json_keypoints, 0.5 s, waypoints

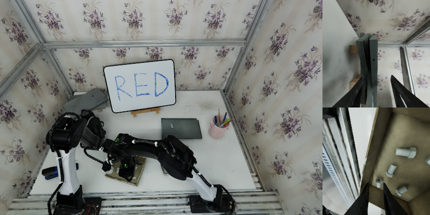R 121 80 40, -26 2 -97, 97 1 -26, 26. L 464 367 102, 76 65 -1, 0 1 100, 51. Camera -146 -66 863, 65 -2 -76, -2 -100 0
{"right": {"points": [152.1, 78.6, 156.4, 99.0, 80.3, 46.4, 143.6, 80.6, 34.5]}, "left": {"points": [372.8, 288.9, 102.8, 463.7, 367.8, 137.4, 463.5, 367.0, 66.0]}}

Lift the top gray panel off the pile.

{"right": {"points": [152.7, 77.3, 135.8, 100.0, 77.6, 25.6, 144.1, 77.4, 13.9]}, "left": {"points": [383.9, 298.8, 100.3, 476.4, 376.1, 133.4, 474.9, 376.0, 63.1]}}
